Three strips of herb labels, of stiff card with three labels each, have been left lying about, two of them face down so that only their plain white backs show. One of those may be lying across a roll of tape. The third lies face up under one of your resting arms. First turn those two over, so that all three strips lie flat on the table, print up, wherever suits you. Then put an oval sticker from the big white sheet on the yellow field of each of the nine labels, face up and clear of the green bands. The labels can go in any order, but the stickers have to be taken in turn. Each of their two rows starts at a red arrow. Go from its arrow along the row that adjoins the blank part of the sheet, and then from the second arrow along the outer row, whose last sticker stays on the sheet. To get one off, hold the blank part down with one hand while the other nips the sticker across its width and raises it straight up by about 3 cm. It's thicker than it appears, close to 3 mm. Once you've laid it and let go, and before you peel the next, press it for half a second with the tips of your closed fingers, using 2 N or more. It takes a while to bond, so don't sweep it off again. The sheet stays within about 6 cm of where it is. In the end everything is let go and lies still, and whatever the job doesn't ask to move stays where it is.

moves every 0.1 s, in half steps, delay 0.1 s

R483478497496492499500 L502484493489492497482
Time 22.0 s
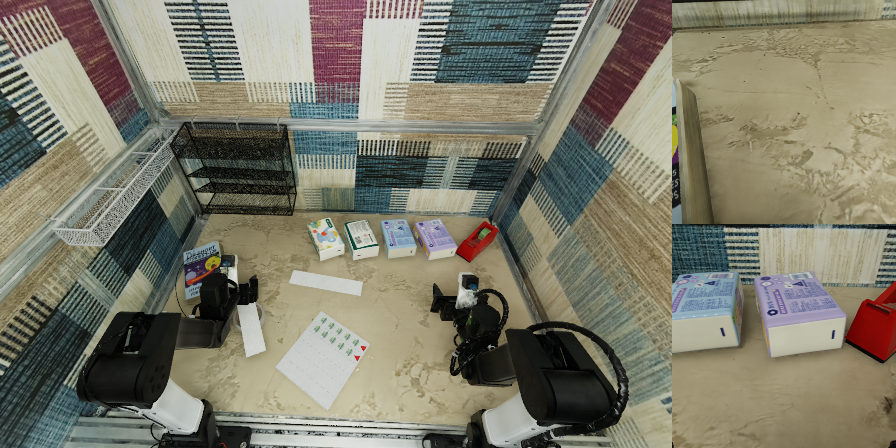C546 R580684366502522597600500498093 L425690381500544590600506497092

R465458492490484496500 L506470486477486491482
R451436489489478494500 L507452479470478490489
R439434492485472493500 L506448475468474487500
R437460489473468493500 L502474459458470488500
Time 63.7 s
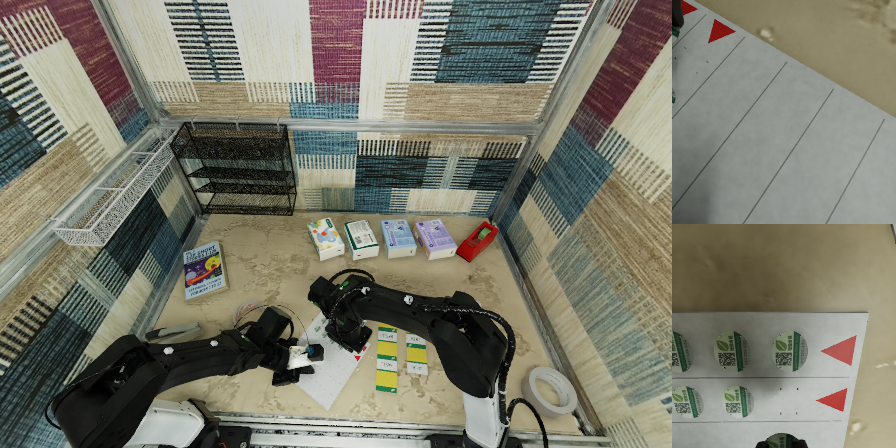C546 R506699329500600497581498441012 L484706316565576495494499400000

R589472489501482501500 L489514497496496507500
R588478493501480501500 L489514497497496508500
R582482493503478503500 L489514497497496508500
R581482494504478504500 L489514497497496508500
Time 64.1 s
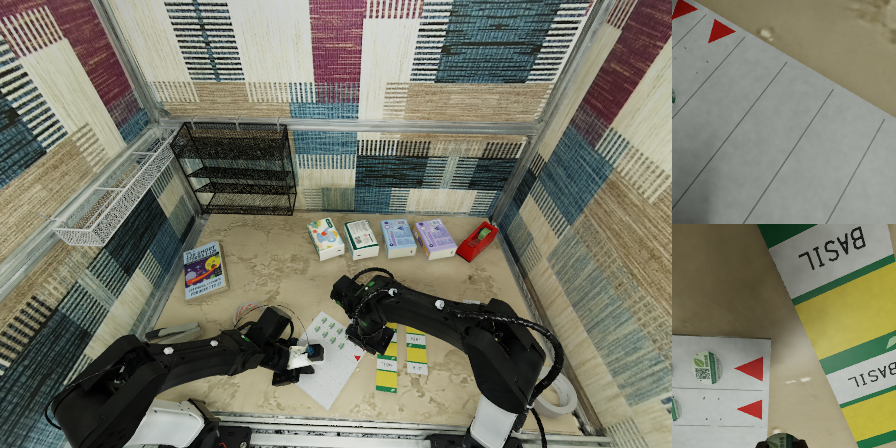C546 R520697326501600496584497446012 L484706316565576495494499400000

R579484496504476504500 L489514497496496507500
R578484497506476506500 L489512497496496507500
R576486495504476504500 L487514496496496507500
R578490494504476504500 L489514497497496508500
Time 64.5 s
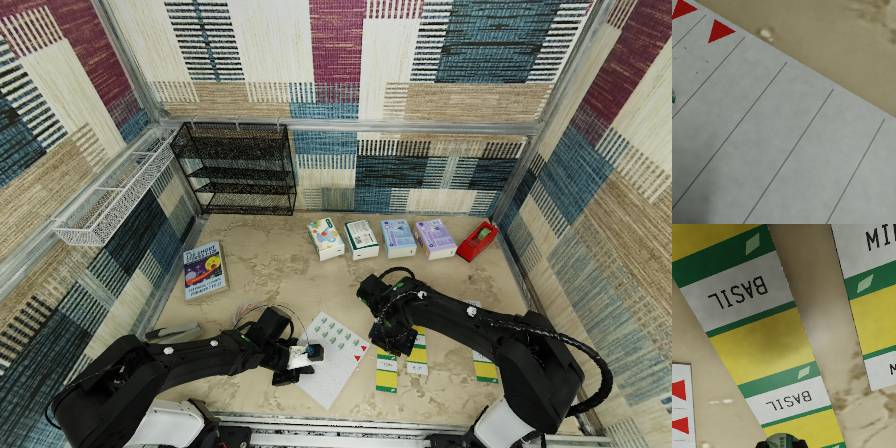C546 R533696324501600496588497452012 L484706316565576495494499400000

R578490494504476504500 L489514497497496508500
R579492493504476504500 L489514497497496508500
R578492491504476504500 L489514497497496508500
R578494491504474504500 L489514497496496507500
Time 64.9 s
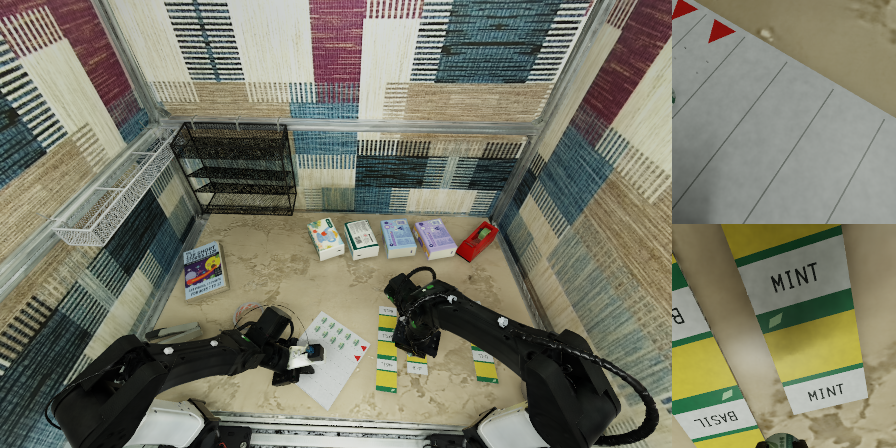C546 R546695323500600496591498458012 L484706316565576495494499400000

R577496490503474503500 L489512497496496507500
R577496490503474503500 L489514497496496507500
R577498487503472503500 L487514496497496508500
R577498487503472503500 L489514497497496508500
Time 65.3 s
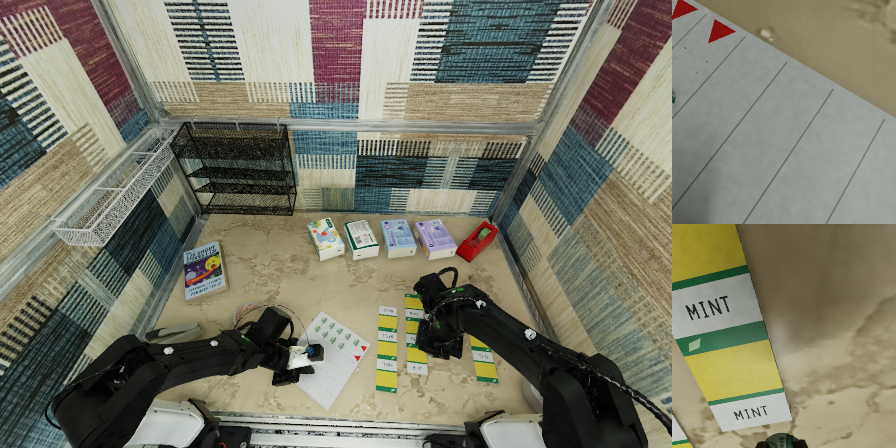C546 R559696321500600497593499464012 L484706316565576495494499400000

R577500484500472503500 L489514497497496508500
R575500486501472504500 L489514497497496508500
R575502486501472504500 L489514497496496507500
R572502486503470503500 L489512497496496507500
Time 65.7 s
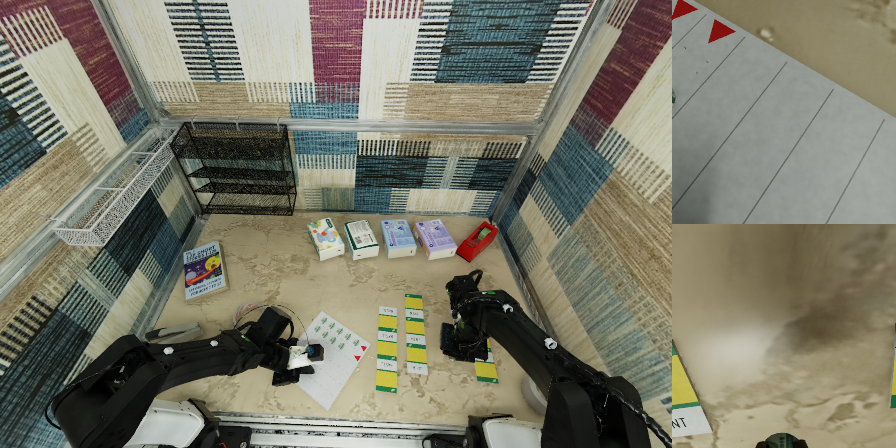C546 R573696319500600496595499470012 L484706316565576495494499400000

R569502488504470504500 L489512497496496507500
R544500491504474504500 L487514496497496508500
R540500495506476503500 L489514497497496508500
R537500498506478503500 L489514497497496508500
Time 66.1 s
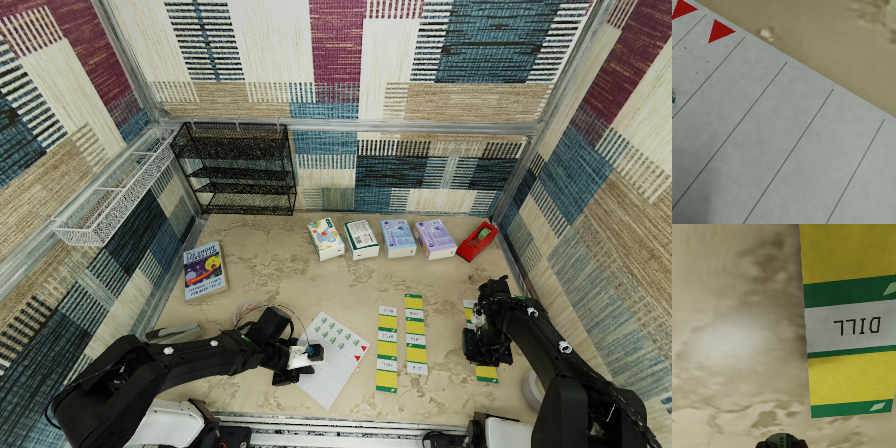C546 R584697317500600494597499477012 L484706316565576495494499400000

R541502499506484503500 L489514497497496508500
R531502500506488503500 L489512497496496507500
R521508502506488503500 L489512497496496507500
R517512503506490503500 L489512497496496507500
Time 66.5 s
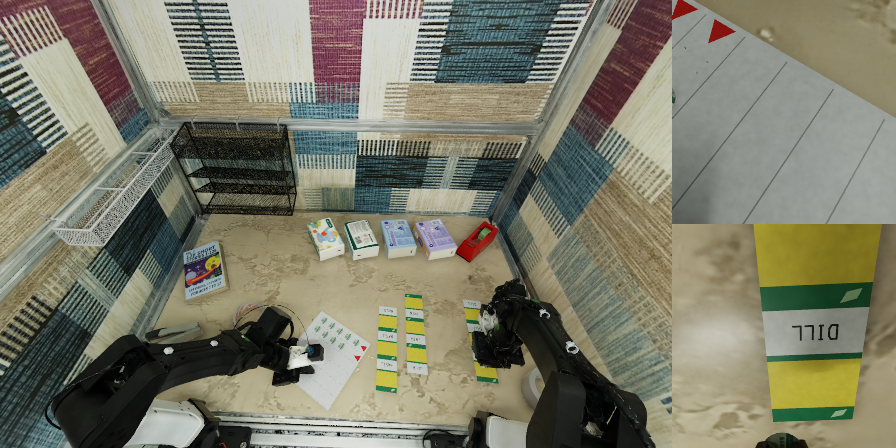C546 R590698316500600494598499482012 L484706316565576495494499400000

R514514503504492501500 L489514497497496508500
R513514504504494501500 L489514497497496508500
R513512504506494503500 L489514497497496508500
R514512503506496503500 L489514497497496508500
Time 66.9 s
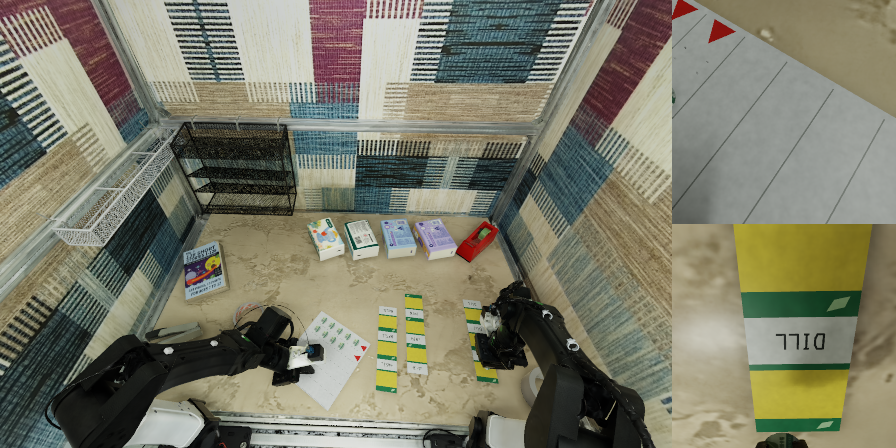C546 R593700315499600494599500484012 L484706316565576495494499400000

R514512503506496503500 L489512497496496507500
R507510504506496503500 L489512497496496507500
R504506504506496503500 L489512497496496507500
R500502506506496503500 L489514497497496508500
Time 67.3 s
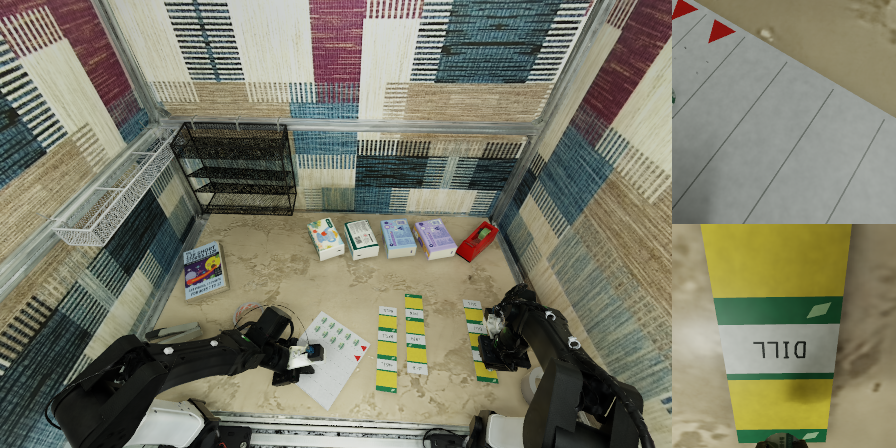C546 R595701315499600495599500484012 L484706316565576495494499400000

R499500504 L489514497497496508500
R499500504 L487514496497496508500
L489514497496496507500
L489514497496496507500
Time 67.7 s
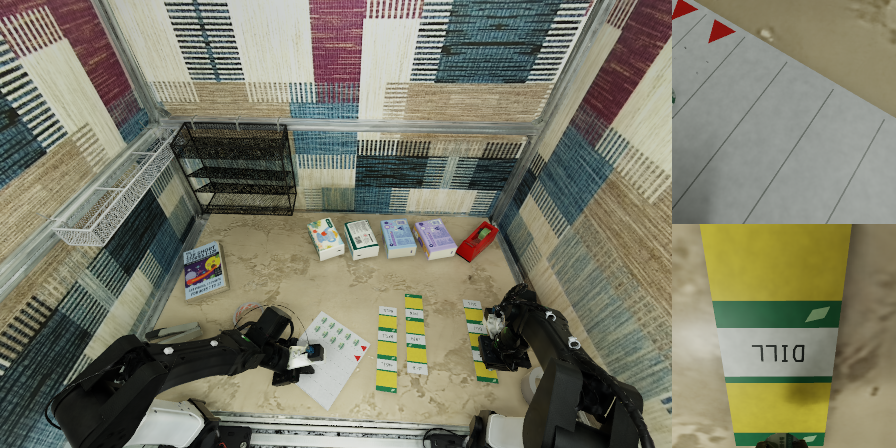C546 R595702315499600495599500485012 L484706316565576495494499400000

L489514497496496507500
L489514497497496508500
L489514497497496508500
L489514497497496508500
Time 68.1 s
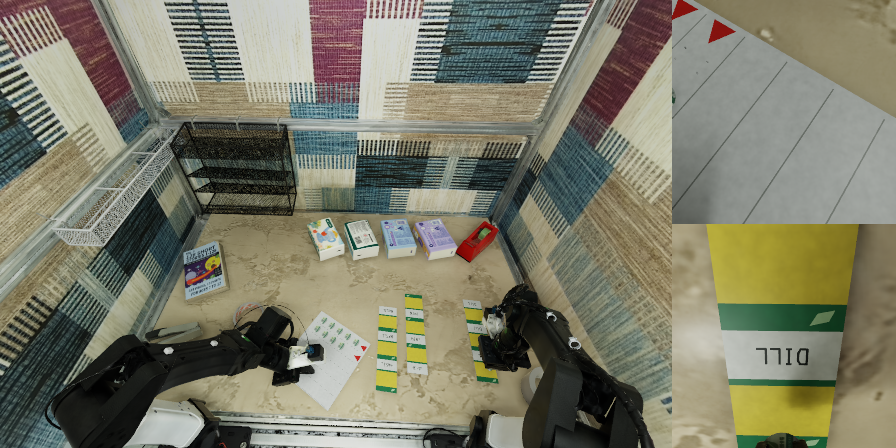C546 R595702316498600496599502486012 L484706316565576495494499400000

L489514497497496508500
L489514497496496507500
R500508500 L489512497496496507500
R500514497 L489512497496496507500
R500520497 L489514497497496508500
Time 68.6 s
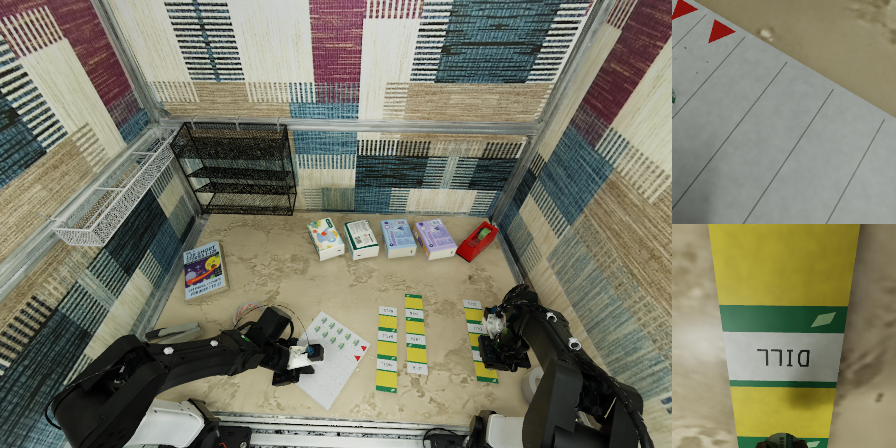C546 R595702315498600497599502486012 L484706316565576495494499400000

R500518500 L489514497497496508500
R501518504 L487514496497496508500
R501516504 L489514497496496507500
R501516501 L489512497496496507500
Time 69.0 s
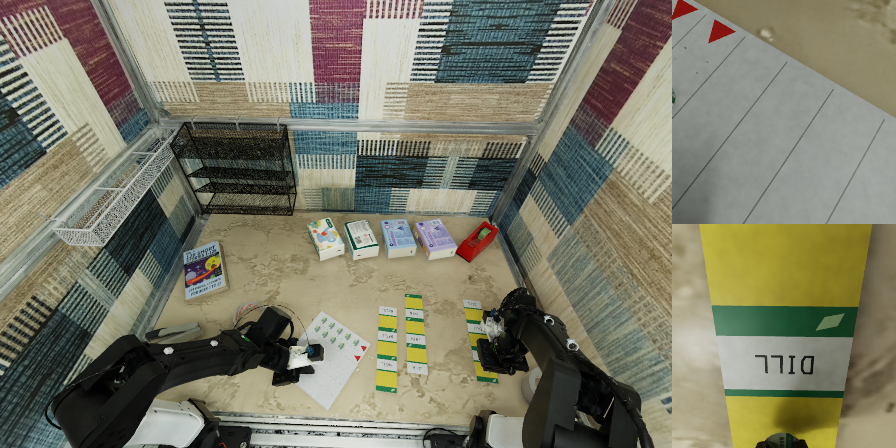C546 R595705315498600497599501486012 L484706316565576495494499400000

R501516501 L489514497497496508500
R500512500 L489514497497496508500
R501508501 L489514497497496508500
R500506500 L487514496496496507500
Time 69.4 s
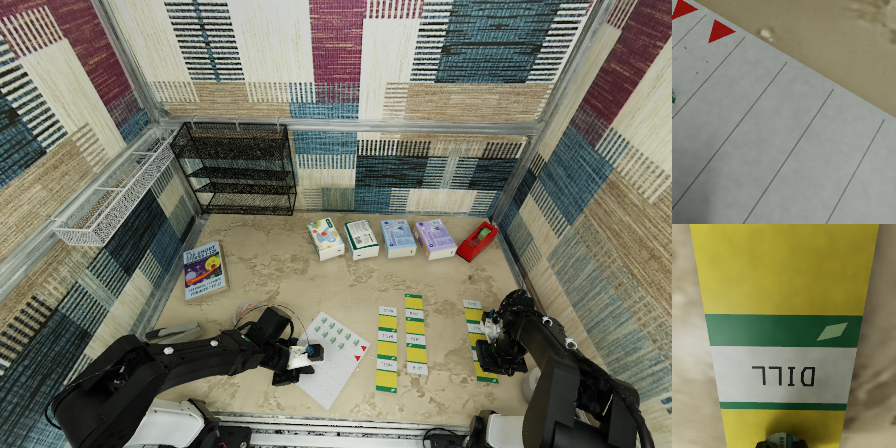C546 R595706315498600498599501486012 L484706316565576495494499400000

R500506500 L489512497496496507500
R499506499 L487514496496496507500
R499506499 L489514497497496508500
L489514497497496508500
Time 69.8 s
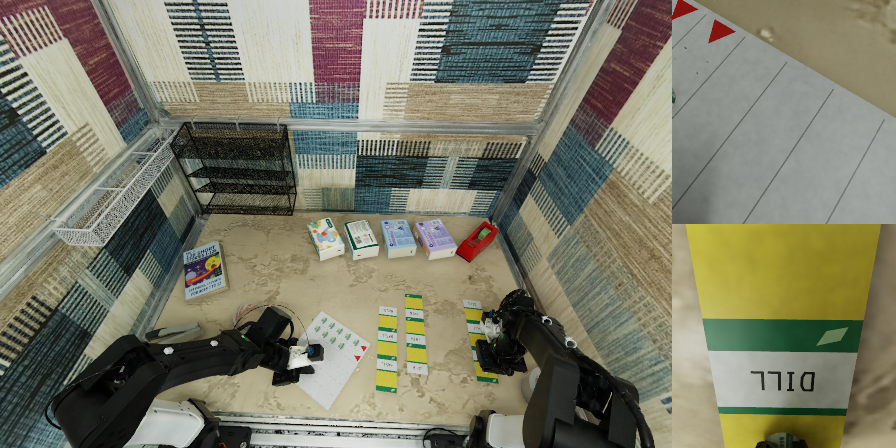C546 R595707315498600497599501486012 L484706316565576495494499400000

L489514497497496508500
L489514497497496508500
L489514497496496507500
R500502500499500499514 L489512497496496507500
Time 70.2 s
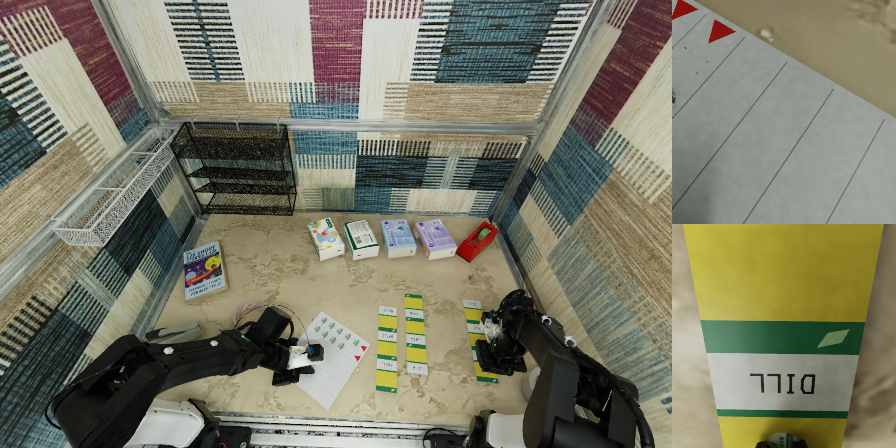C546 R595707315498600497599502486012 L484706316565576495494499400000

R501502499499500499512 L489512497496496507500
R501472499499500499507 L487514496497496508500
R503442500 L489514497497496508500
R503444503 L487514496497496508500
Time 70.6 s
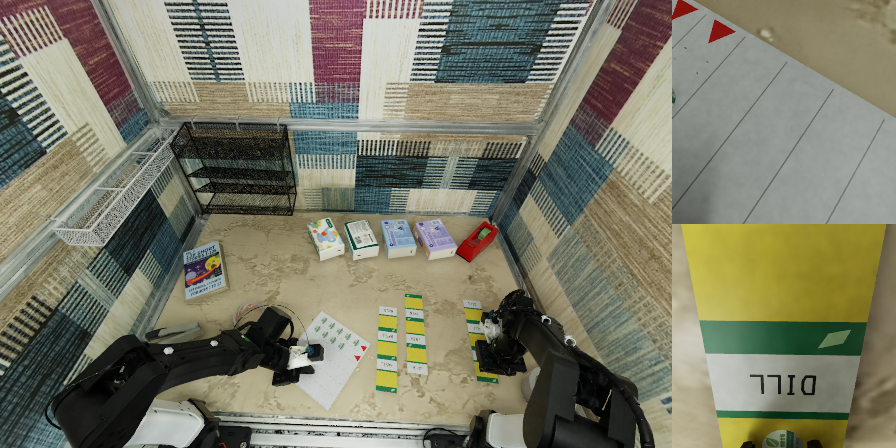C546 R594706315498600496599502486024 L484706316565576495494499400000

R506456506 L489514497497496508500
R501486499 L489514497496496507500
R501502496 L487512496496496507500
R503512500 L489512497496496507500
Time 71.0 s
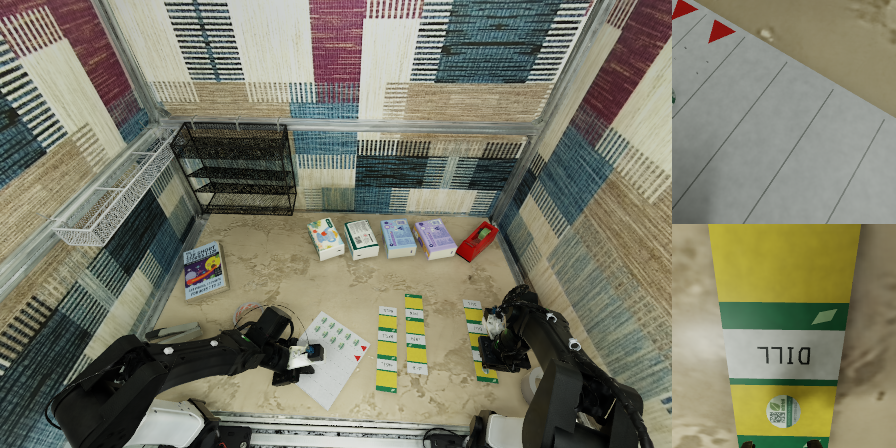C546 R595702315498600497599502486024 L484706316565576495494499400000

R503520500 L489514497497496508500
R503520500 L489514497497496508500
R503516503501500499477 L489514497497496508500
R504514504503500497477 L489514497497496508500
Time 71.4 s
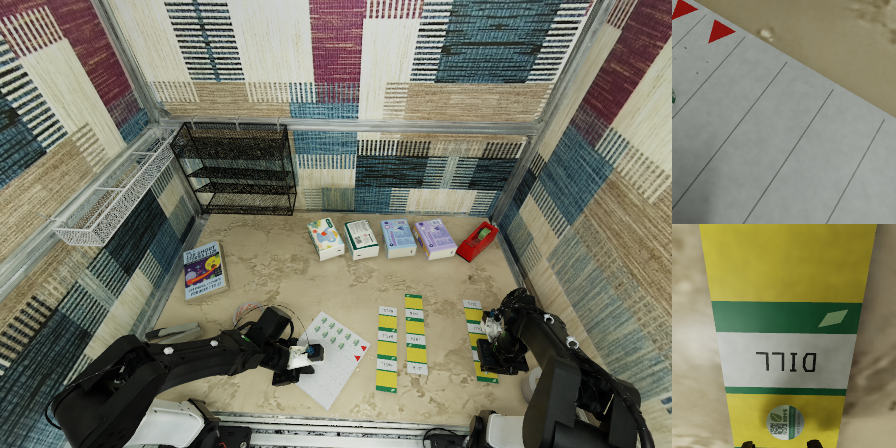C546 R594705314497600496599502486016 L484706316565576495494499400000

R503516503503500497491 L489514497496496507500
R503516500 L489512497496496507500
R504516501 L487512496496496507500
R503512503 L489514497497496508500
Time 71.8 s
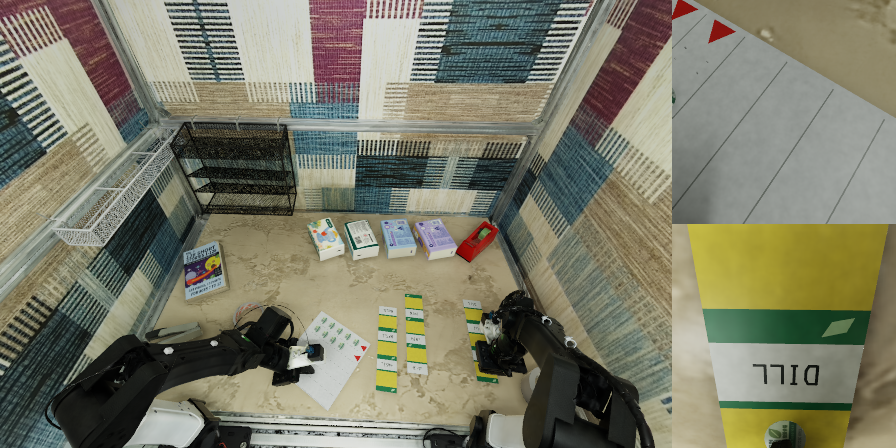C546 R594707314498600496599502486000 L484706316565576495494499400000

R503512503 L489514497497496508500
R503512503 L487514496497496508500
R503512503 L489514497497496508500
R503512503 L489514497496496507500
R503512503 L487514496496496507500
R504512501 L489512497496496507500
R504512501 L489514497497496508500
R504512501 L489514497497496508500
R503512503 L489514497497496508500
R503512503 L487514496497496508500
R503512503 L487514496496496507500
R503512503 L489512497496496507500
R503512503 L489512497496496507500
R503512503 L487514496497496508500
R501484501 L489514497497496508500
R500456500 L487514496497496508500
R501434501 L487514496497496508500
R503416503 L487514496496496507500
R477434508501506499523 L489512497496496507500
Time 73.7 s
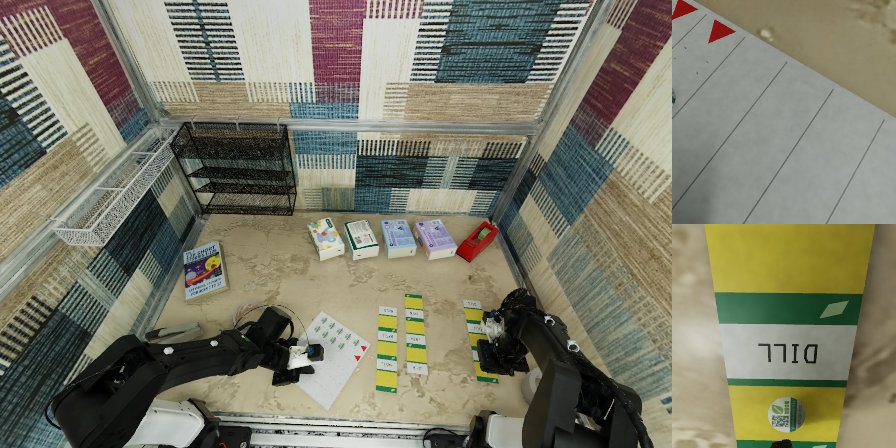C546 R594702314498600497599502486000 L484706316565576495494499400000

R449460505499510499523 L489512494496498507500
R425480503496514501516 L487514496497496508500
R422486506497520500500 L487514496497496508500
R426486510500526497500 L487514496497496508500
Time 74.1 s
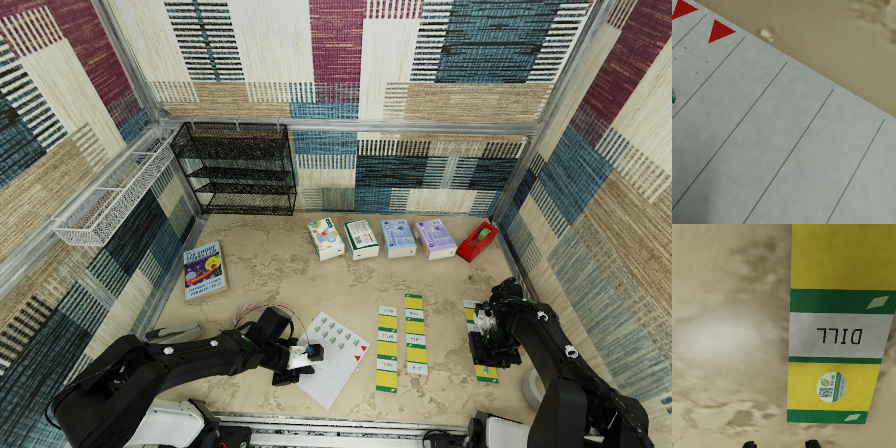C546 R586697316498600496599502486022 L484706316565576495494499400000

R426486513501530499500 L487514496497496508500
R428486514503530497500 L489514497496496507500
R428486517503530497500 L487514496496496507500
R428486523504530499500 L489512497496496507500
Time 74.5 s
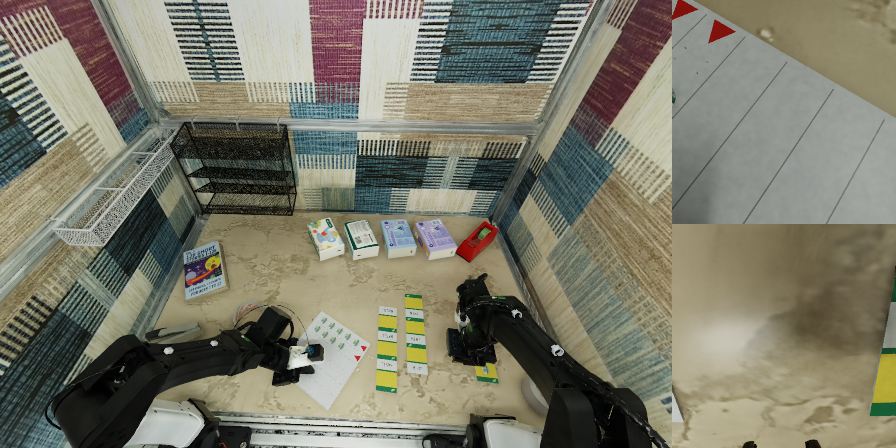C546 R573697317498600495598501480022 L484706316565576495494499400000

R427486526504530499500 L489514497497496508500
R427486529506530497500 L487514496497496508500
R425486531507528499500 L487514496497496508500
R423488533507528499500 L487514496497496508500
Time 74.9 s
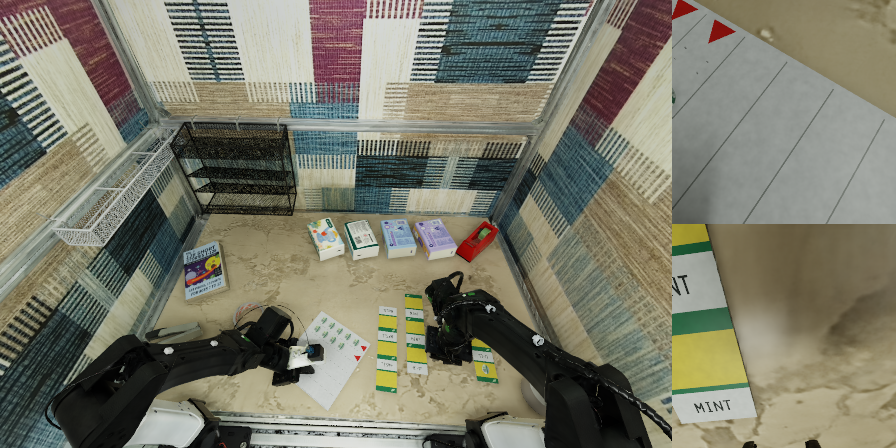C546 R561697318499600494596500472022 L484706316565576495494499400000

R423488533507528499500 L487512496496496507500
R422488531507528499500 L487512496496496507500
R420488533508526500500 L489514494496496507500
R420488533508526500500 L487514496497496508500
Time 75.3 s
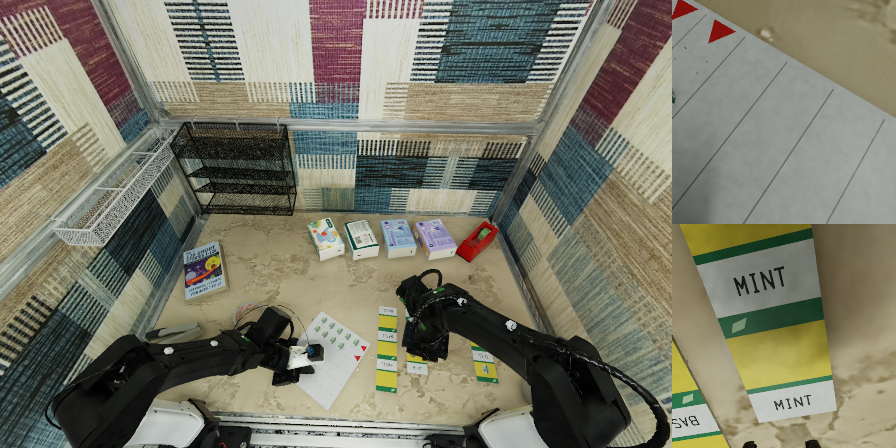C546 R548697321499600493593498464022 L484706316565576495494499400000

R419488531508524500500 L487514496497496508500
R419488531508524500500 L489514497497496508500
R419488529507522499500 L487514496497496508500
R419490529507522499500 L487512496496496507500
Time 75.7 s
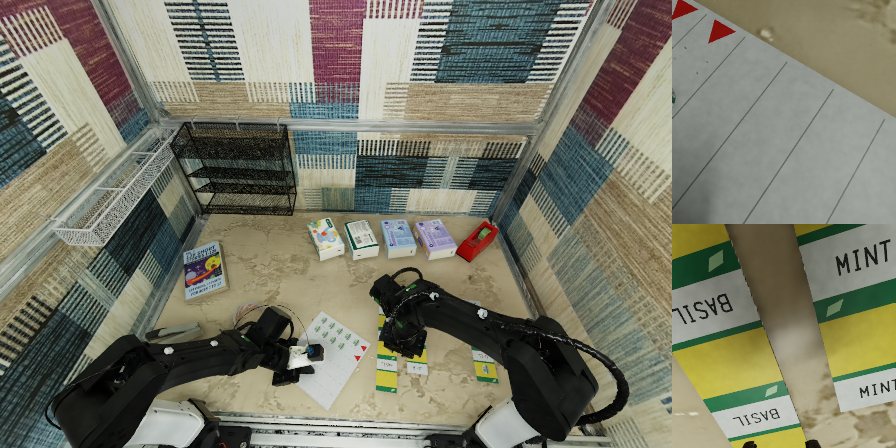C546 R536698324499600494590498456022 L484706316565576495494499400000

R419490529507522499500 L489512497496496507500
R420492527507520499500 L489512494496498507500
R422492526507520499500 L487514496497496508500
R420492524506520497500 L489514497497496508500
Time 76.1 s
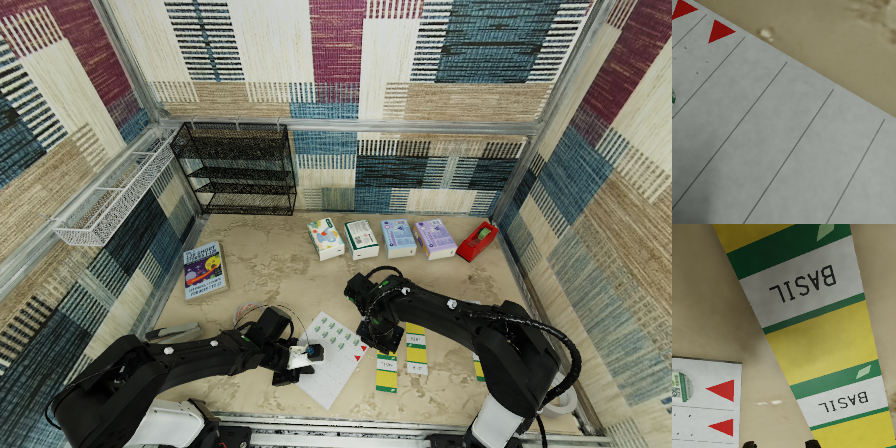C546 R522698327498600496586499449022 L484706316565576495494499400000

R422492523506520497500 L489514497497496508500
R423494522504516496500 L487514496497496508500
R429496519504514496500 L487512496496496507500
R455494513504510496500 L489512497496496507500
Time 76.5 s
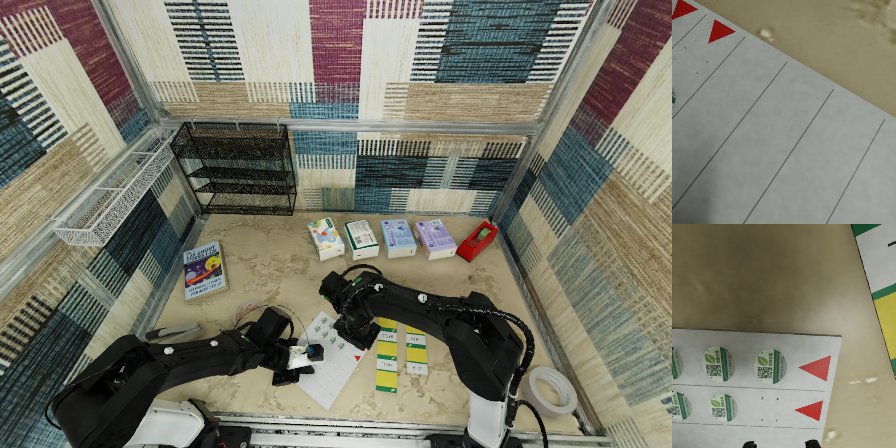C546 R508698330497600497583501444022 L484706316565576495494499400000

R466508511503508494500 L487512496496496507500
R476518510503506494500 L487514496497496508500
R472524511503504494500 L487514496497496508500
R479526510 L489514497497496508500
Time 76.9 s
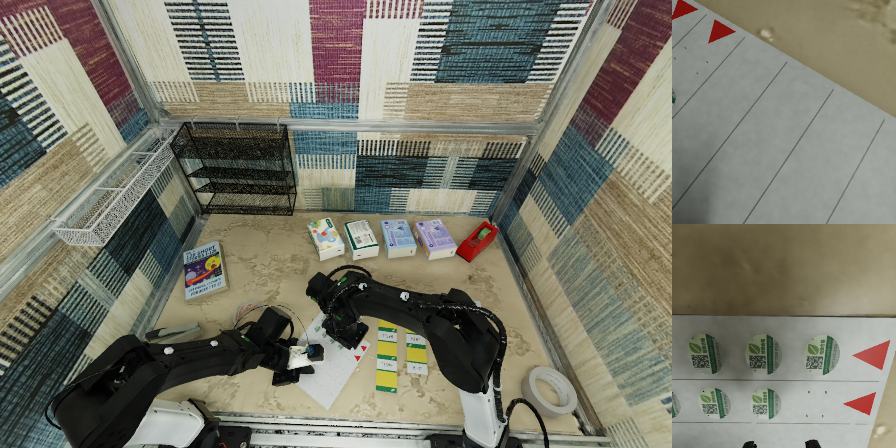C546 R503701331498600496581499441022 L484706316565576495494499400000

R483520511507502499500 L487514496497496508500
R488508514507502502500 L487512496496496507500
R493510510507500499500 L489512497496496507500
R498516507 L489512494496498507500
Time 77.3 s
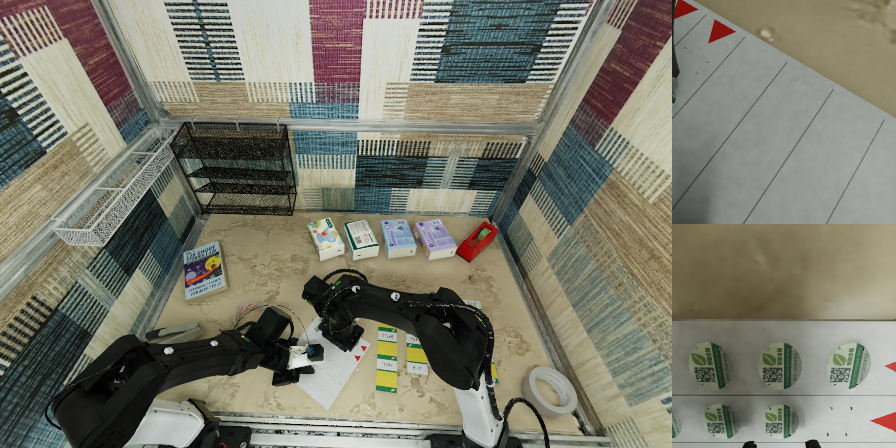C546 R500704332498600496580500440022 L484706316565576495494499400000

R501518504 L489514497497496508500
R504522501 L489514497497496508500
R506522500 L489514497497496508500
R506522500 L489514497497496508500
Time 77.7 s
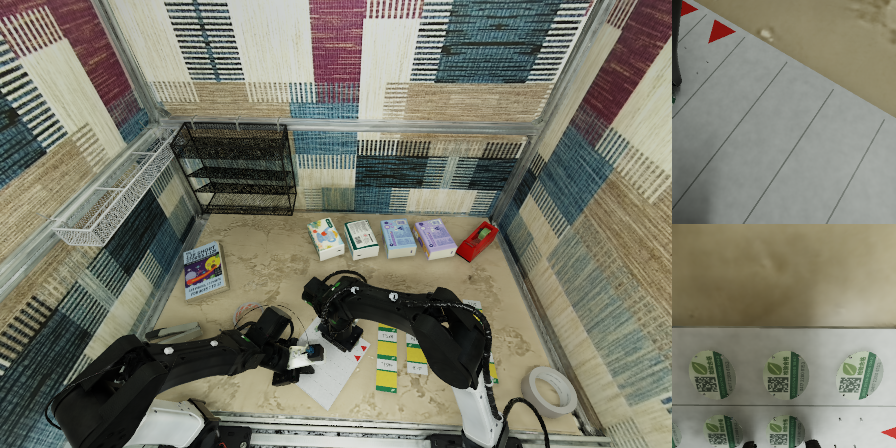C546 R500706332498600497580500440022 L484706316565576495494499400000

R504518501 L487512496496496507500
R504512501 L487512496496496507500
R504508501 L487512496496496507500
R504508501 L487514496497496508500
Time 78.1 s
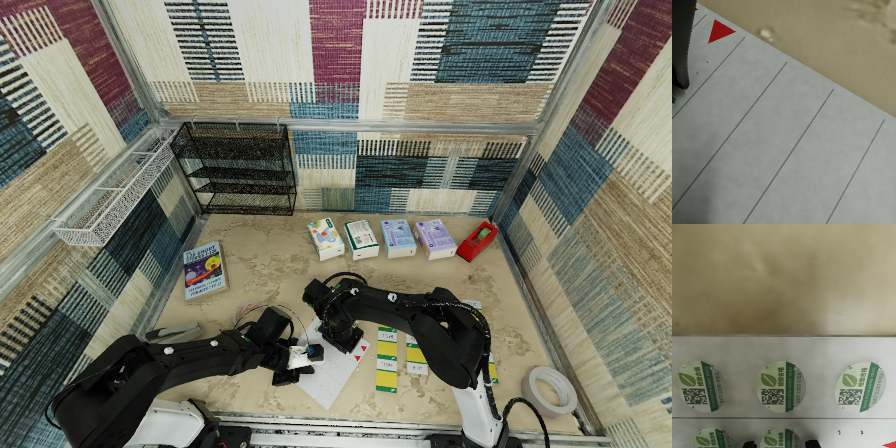C546 R500708332498600497580500440022 L484706316565576495494499400000

R504508501 L487514496497496508500
R504508501 L487514496497496508500
R504508501 L487514496497496508500
R504508501 L489512497496496507500
R504508501 L487512496496496507500
R504508501 L487512496496496507500
